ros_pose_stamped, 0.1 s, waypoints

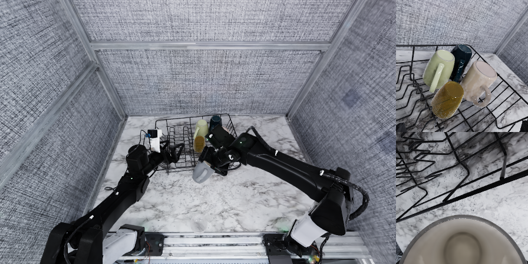R 264 23 184, 19 40 -90, -34 -83 -44, 79. L 346 170 223, 78 -60 -17, -48 -76 43, 95. Camera -61 65 795, 64 0 -77, 0 -100 0
right_pose: {position: {x: 0.2638, y: 0.0229, z: 0.1843}, orientation: {x: -0.955, y: 0.189, z: -0.058, w: 0.219}}
right_gripper: {position: 0.0794}
left_pose: {position: {x: 0.3462, y: 0.1705, z: 0.2229}, orientation: {x: 0.762, y: -0.074, z: 0.547, w: 0.338}}
left_gripper: {position: 0.0950}

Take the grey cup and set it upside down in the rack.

right_pose: {position: {x: 0.2739, y: 0.0328, z: 0.2443}, orientation: {x: -0.927, y: 0.196, z: 0.011, w: 0.319}}
right_gripper: {position: 0.0380}
left_pose: {position: {x: 0.3061, y: 0.1606, z: 0.2729}, orientation: {x: 0.649, y: -0.139, z: 0.620, w: 0.419}}
left_gripper: {position: 0.0952}
